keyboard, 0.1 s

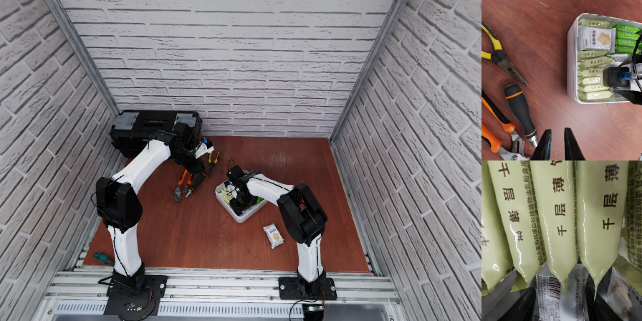R 12 876 415, -14 99 4, 77 8 63, 50. L -155 743 524, 44 89 12, 64 -21 -74, 16. Camera 900, 1 79 61, 100 -1 0

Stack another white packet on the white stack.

R> x5 L> x1
